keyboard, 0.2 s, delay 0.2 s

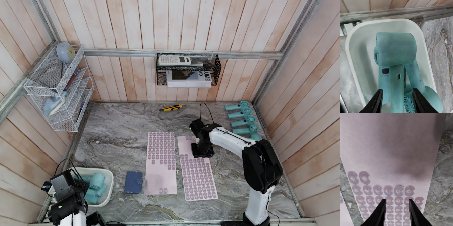R 175 850 426, -2 100 5, 100 2 8, 37. L -361 783 233, -33 83 45, 30 -35 88, 42. Camera 896, 2 76 64, 100 -3 0

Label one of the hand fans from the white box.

R> f3 l1 x1 L> a2 f4 w2 k1 l1 x1
